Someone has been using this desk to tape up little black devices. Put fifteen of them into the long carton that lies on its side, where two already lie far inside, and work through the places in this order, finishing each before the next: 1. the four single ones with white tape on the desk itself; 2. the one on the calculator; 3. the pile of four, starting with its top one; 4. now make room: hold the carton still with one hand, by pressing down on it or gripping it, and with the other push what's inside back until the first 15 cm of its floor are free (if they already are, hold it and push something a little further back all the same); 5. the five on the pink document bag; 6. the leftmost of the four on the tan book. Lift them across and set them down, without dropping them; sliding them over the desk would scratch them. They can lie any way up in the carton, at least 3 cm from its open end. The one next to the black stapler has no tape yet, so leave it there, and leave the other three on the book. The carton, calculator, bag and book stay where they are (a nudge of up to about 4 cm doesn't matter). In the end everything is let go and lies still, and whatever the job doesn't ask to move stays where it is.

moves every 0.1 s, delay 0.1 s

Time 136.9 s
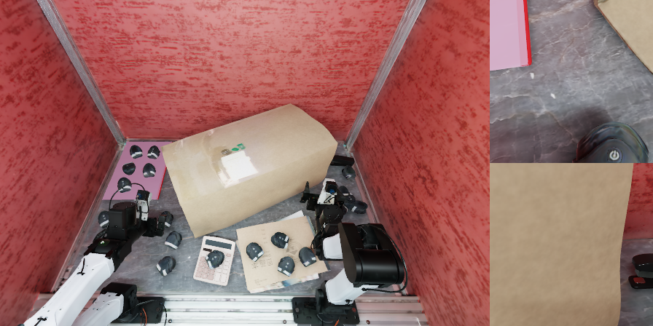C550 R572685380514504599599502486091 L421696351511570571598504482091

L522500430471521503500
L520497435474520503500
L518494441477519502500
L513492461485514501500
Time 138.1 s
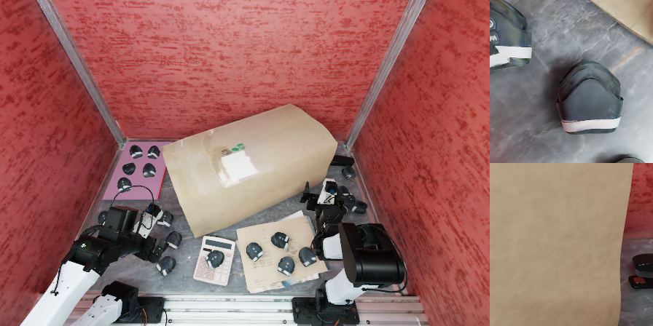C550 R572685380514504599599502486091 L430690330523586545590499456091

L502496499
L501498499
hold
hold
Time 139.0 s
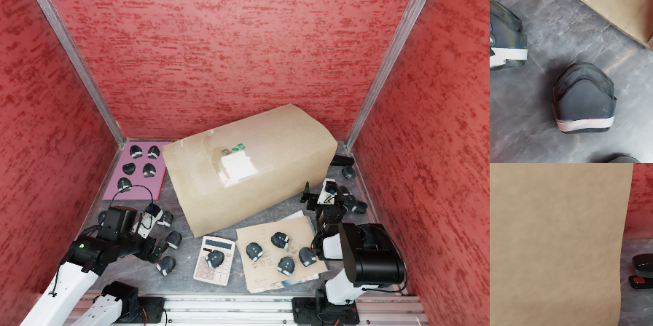C550 R572685380514504599599502486091 L431689331524585547590498457091

L514524529512482495500
L517536526509485495500
L516538525509488495500
L513536525507493496500
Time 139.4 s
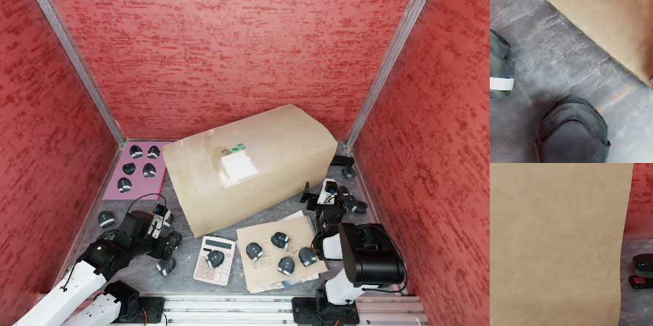C550 R572685380514504599599502486091 L437699335523582553593497464091

L512535522506498498500
L508529520505499499500
L505525518505498499500
L500523510502498500500
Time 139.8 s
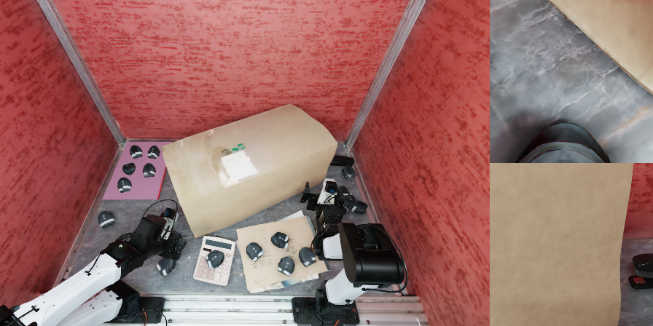C550 R572685380514504599599502486091 L439713339522583552594497465091

L496522504500497502500
L496516501499498502500
L495512500
L495507500
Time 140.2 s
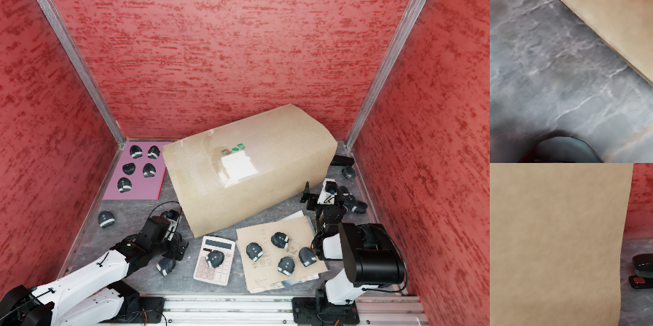C550 R572685380514504599599502486091 L439716339521583551594498465091

L495507500
L494507499
L494508498
L495507498
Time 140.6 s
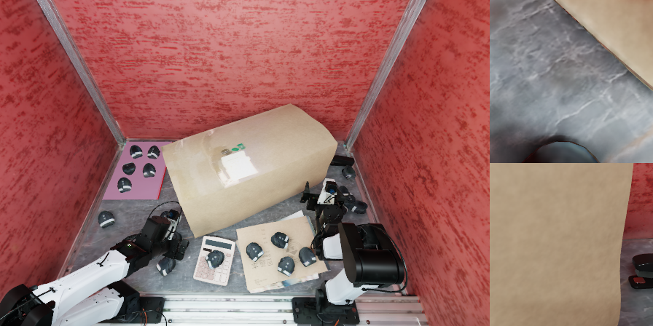C550 R572685380514504599599502486091 L439716340521583552594497465091

L496504499
L497501501
L498500501
hold
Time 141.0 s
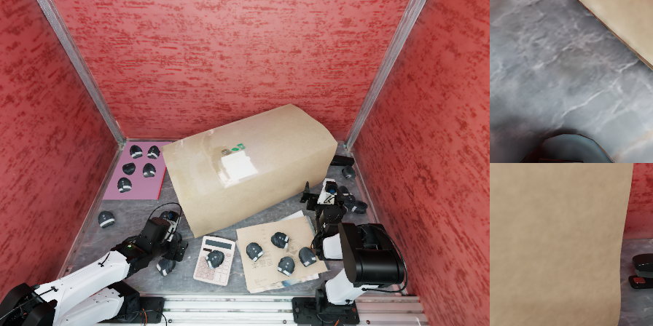C550 R572685380514504599599502486091 L438717339520583552594499466091

hold
hold
hold
hold
L500500500500500500460
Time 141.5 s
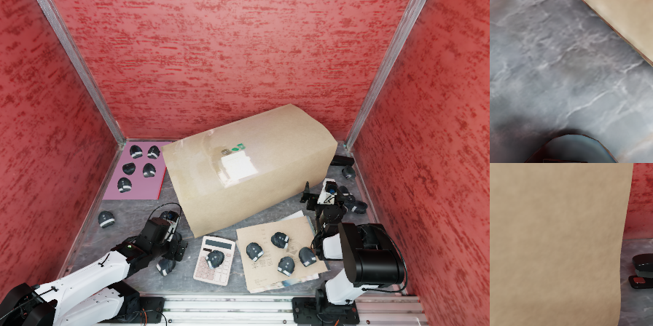C550 R572685380514504599599502486091 L438717339519583552594499467091

L500500500500500500460
L500500500500500500460
L501500500500500500460
L501499500500500500460
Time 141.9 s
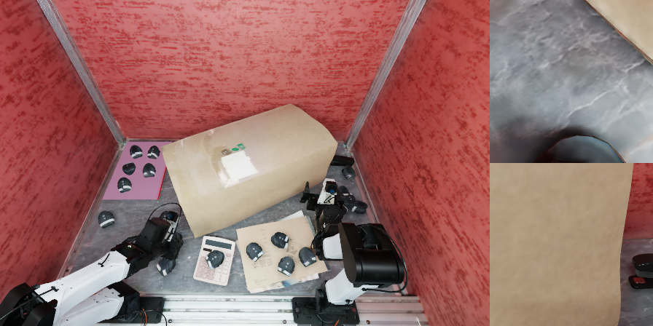C550 R572685380514504599599502486091 L438718339519583552594499467054

L501499500500500500460
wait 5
L500493501504499498490
L499487502508499496490
L504479495513507493490
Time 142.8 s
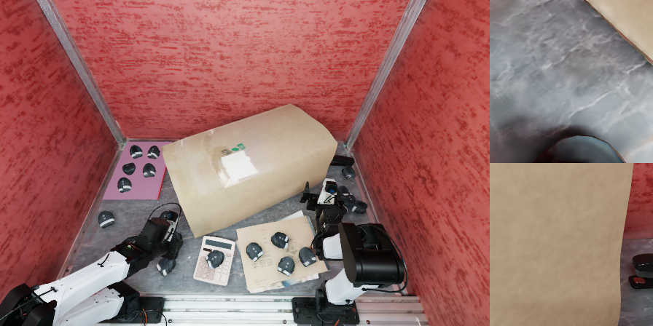C550 R572685380514504599599502486091 L438716340520581555595499468054

L507476487515515491490
L507471491511525495490
L506468498506533500490
L502468508500536504490
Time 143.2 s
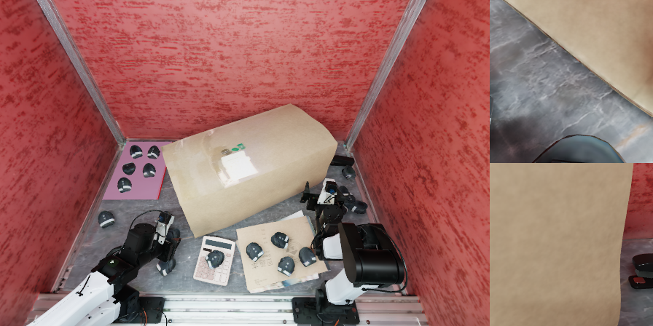C550 R572685380514504599599502486091 L436706340532570564590498457054

L505462514500540502490
L506460519502542498490
L507462519504542494490
L508464518506541489490
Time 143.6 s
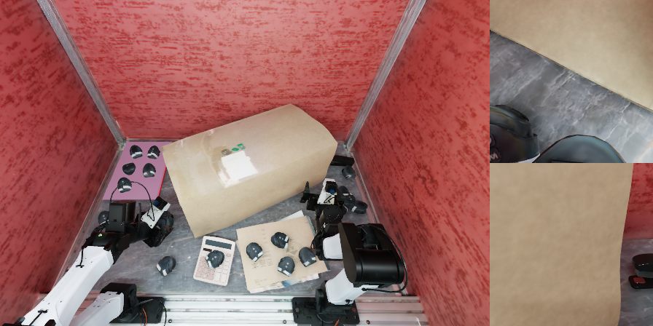C550 R572685380514504599599502486091 L432697349545575549576497435054

L508464516509539486490
L507464518512535484490
L506465518513531482490
L503473517511522485490
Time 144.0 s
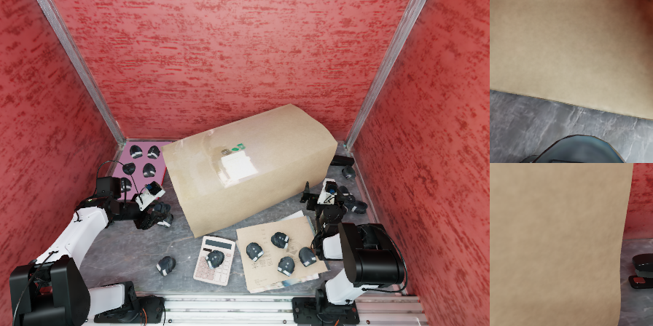C550 R572685380514504599599502486091 L429689359565567536551496414054

L500481516508513489490
L503486507506508492490
L506488501504505493490
L507489499503504493490
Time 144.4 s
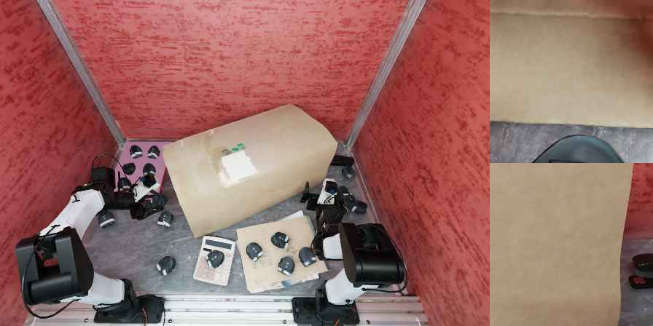C550 R572685380514504599599502486091 L428687363569564534546498411054

L507489499502503493490
L506489499502503493490
L506489499502503493490
L505491499501503494490
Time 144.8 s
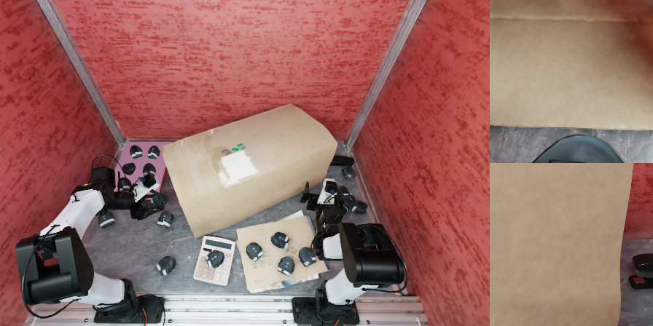C550 R572685380514504599599502486091 L428686362571562534544498410054

L504494499501502495490
L503497499500501497490
L502499499
hold
